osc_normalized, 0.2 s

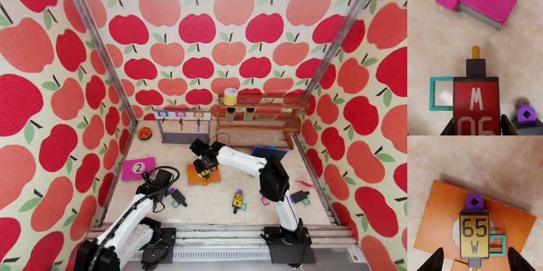R 319 72 92, 30 14 -94, 45 -89 0, 70. L 178 308 65, 36 27 -89, 62 -79 1, 44. Camera -131 77 889, 64 0 -77, -1 -100 0

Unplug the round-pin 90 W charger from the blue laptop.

[0.000, 0.000, 0.000, 0.000, 0.000, 0.000, -0.47, -0.012, 0.023, -0.066, 0.002, -0.007, 0.040, 1.00]
